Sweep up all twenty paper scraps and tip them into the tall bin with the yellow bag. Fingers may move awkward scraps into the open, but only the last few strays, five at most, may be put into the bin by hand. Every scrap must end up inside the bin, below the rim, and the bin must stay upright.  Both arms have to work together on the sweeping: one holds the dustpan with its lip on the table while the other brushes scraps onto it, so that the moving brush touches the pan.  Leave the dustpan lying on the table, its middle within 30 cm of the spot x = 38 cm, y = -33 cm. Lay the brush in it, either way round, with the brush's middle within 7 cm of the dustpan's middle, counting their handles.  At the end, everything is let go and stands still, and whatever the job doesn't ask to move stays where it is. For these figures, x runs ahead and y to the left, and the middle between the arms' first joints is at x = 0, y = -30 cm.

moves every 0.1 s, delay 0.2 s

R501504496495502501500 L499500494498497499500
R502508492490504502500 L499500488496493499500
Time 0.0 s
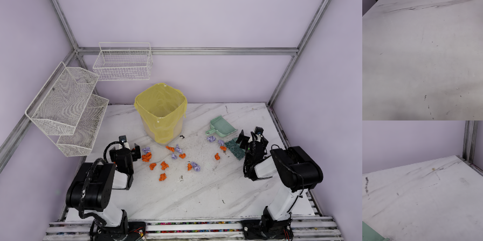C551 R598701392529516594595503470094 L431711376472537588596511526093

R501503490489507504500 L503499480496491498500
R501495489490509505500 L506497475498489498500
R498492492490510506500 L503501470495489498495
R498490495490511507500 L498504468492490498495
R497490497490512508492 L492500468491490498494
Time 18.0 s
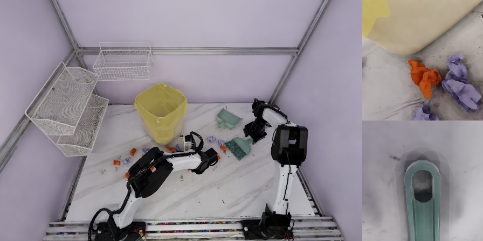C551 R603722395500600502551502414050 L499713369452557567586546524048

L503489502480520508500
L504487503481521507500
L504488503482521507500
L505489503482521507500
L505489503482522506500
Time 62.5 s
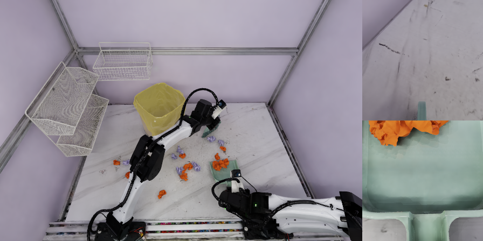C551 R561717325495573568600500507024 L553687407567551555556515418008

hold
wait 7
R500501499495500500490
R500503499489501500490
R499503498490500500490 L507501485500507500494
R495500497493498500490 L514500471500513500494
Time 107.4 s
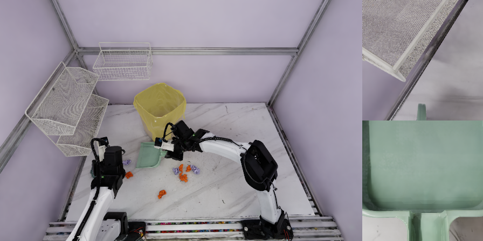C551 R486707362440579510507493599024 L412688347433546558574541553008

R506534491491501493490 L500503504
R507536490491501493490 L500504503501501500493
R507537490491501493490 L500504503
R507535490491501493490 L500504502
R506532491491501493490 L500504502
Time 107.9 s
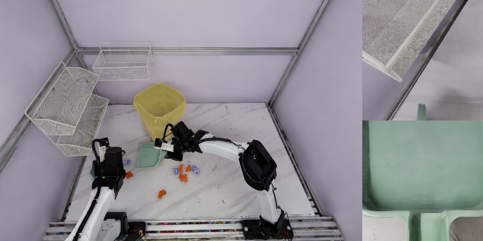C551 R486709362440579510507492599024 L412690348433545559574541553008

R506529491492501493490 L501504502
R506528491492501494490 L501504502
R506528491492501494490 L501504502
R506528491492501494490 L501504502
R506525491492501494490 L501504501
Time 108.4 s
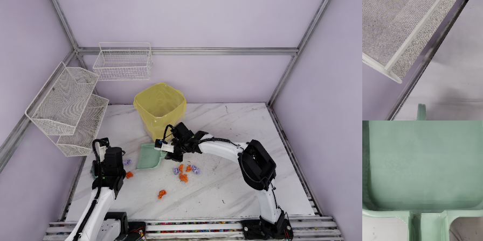C551 R486711362441580510507493600024 L411690348433545559574541553008

R505517492494501496490 L501504501
R503507493496500498490 L501504500
R503504494497500498490 L501504500
R503504495497500498490 L502504500
R503504495498500498490 L502504500
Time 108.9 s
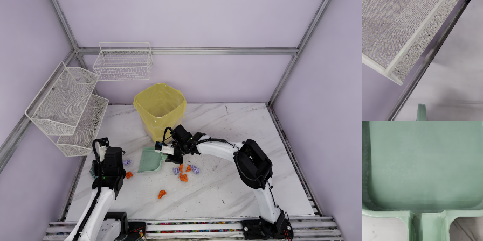C551 R487716361443582507507497600024 L411689348432544559574541554008

R502503496 L502504500
R502503497 L501503500
R502503498 L501503500
R502503499 L501503499
R502503500 L501502499
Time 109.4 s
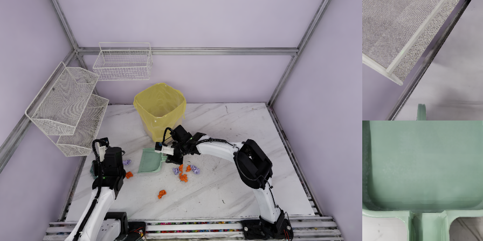C551 R487716360444582505508499600024 L411689348432544559574541554008

R502503500 L501503500
R502502500 L501504500
R502502500 L501503500
R502502500 L501502499
R502502500 L501502499
R502502500 L501503499
R502502499 L501504500
R501502499 L501503500
R501502499 L501503499
R501502499 L502502499
L502502499
L501503500
L501503500
R501504500499500501490 L509502506500494498494
R501507500499500503490 L517501512502488498494
R501507499499500503490 L527501522501488498494
R501505501 L532501526502490497494
R501501503 L523498518505492496494
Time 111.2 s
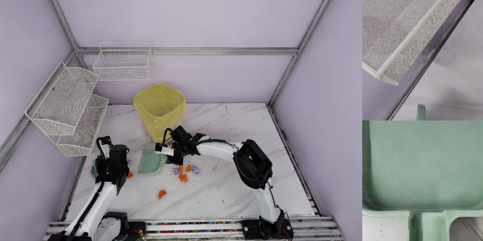C551 R487717359443582504506499600024 L414690351428544554570543557007

R502500503 L525497522507496494494
R502500502 L529495529507498492494
R502500503 L532495534507501492494
R502500503 L537493536509505491494
R501500502 L540492536510509491494
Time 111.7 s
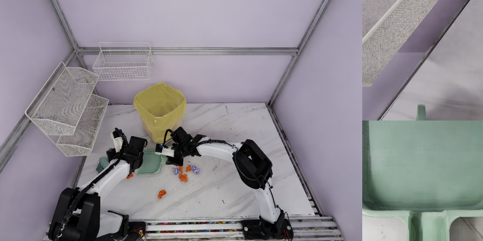C551 R487718359442581504506500600024 L421692358422543545562551559007

L547491535510517490494
L552490534509523489494
L552490528510528487494
L549490522510531486494
L546489516510533483494
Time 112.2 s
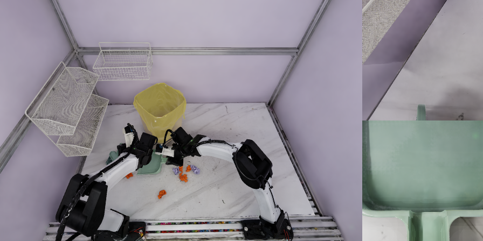C551 R487718359442581504506500600024 L431692364426543552568551553007

L547489516509536480494
L549490514508537478494
L549492512506538478494
L547492509504539479494
L546493505502539480494
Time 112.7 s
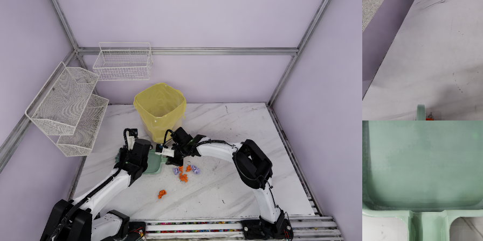C551 R487718359442581504506500600024 L439690364452546575586540531007

L538494501501535483494
L530495498500530486494
L528494497500520485494
L529493498500512482494
L533493498500507486494
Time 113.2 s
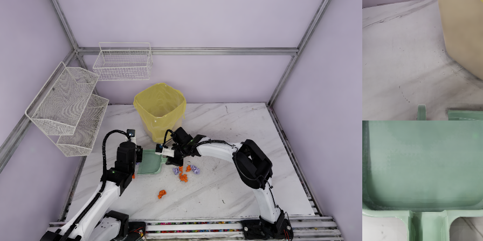C551 R487718358442581504506500600024 L447687364490549587599515503008

L532494498499504490494
L526495498499503494494
L522496498499502494494
L516496499499502496494
L515496500499502497494
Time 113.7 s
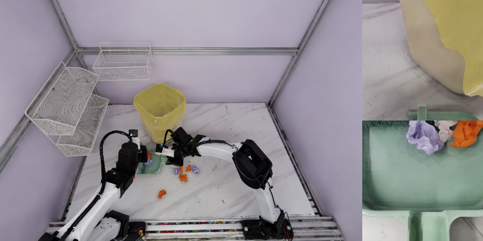C551 R487719358442581504506500600024 L457685364503547588600499497008

L514497500499503498494
L514497500499503499494
L515497500499504499494
L512497500499503500494
L509499500499503501494
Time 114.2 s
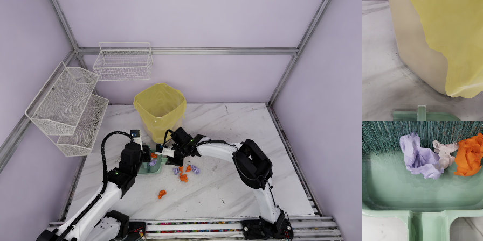C551 R487719358442582504506500600024 L460685364507547588600492497008

R500498501 L507501499499503503494
R499498501 L506501499499503503494
L506501499499503503494
R499498501 L505501499499503503494
L505501499499503504494
L505501499499503504494
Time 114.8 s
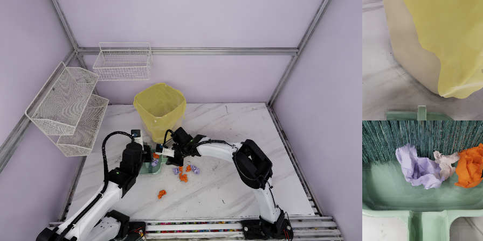C551 R487719358442582504506500600024 L462685364508547588599490496008

L505501499499503504494
R499498501 L504501499499502504494
L502501499498502503494
R499498501 L501501499498501503494
hold
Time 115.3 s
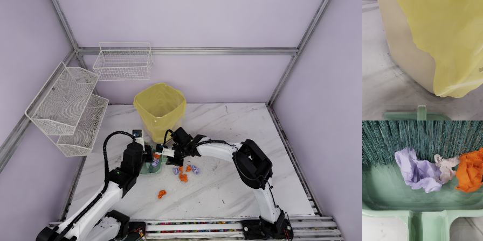C551 R487719358443582504506500600024 L463685364509547588599491495008

R499499501
R499498501
R499498501 L498502499
R499499501 L498503499
R499498501 L498503499
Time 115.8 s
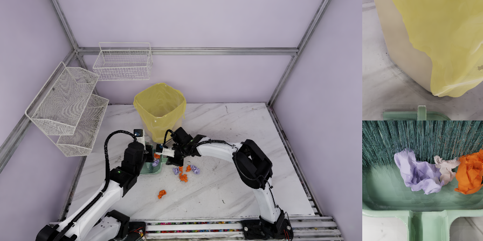C551 R487719358443582504507500600024 L464685364510548587599492494008

R499499501 L498503499
R499499501 L495497496497502502494
R499499501 L492490493494504503494
R499499501 L482480495495504502494
R499498503 L473470498498503502494
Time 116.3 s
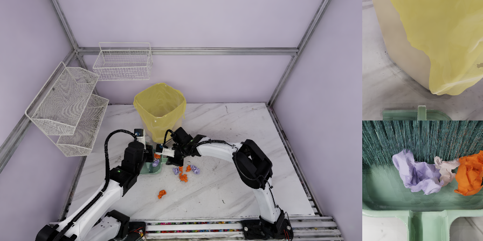C551 R487719358443582504507500600024 L464685364510549587599492493008

R500498507503501500490 L471466499
R499489508504500504490 L473459503506499501493
R497479507504500508490 L475452506509497501493
R502475496502496511490 L482446513515496499494
R505471486502492513490 L489444516519497499494
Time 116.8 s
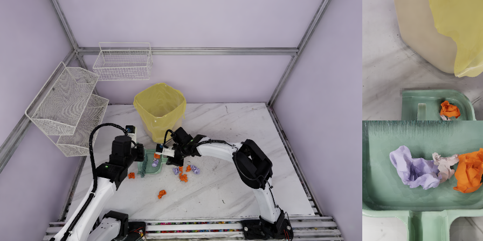C551 R488719359443582504508500600024 L455683360512562578599492491008

R514466476502488514490 L493450517519497500494
R519462473502485516490 L494453517519497500494
R512463476502484515490 L493451518520496500494
R514465479503484515490 L494450518521493501493
R518468480503484514490 L494450517522490503494
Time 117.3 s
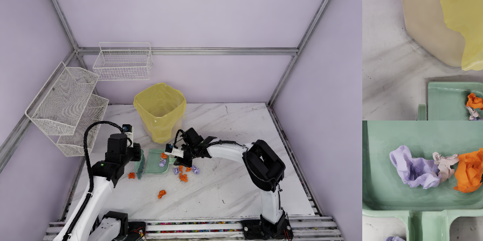C551 R498717357439579504508502600024 L453682359512564576599492492008

R519473478501484512490 L495452516521490503494
R522473481501485511490 L501458514520490503494
R524474481500484511490 L505461513519489502494
R524478478499485509490 L506462512519490501494
R527479480499485508490 L506465511519489500494
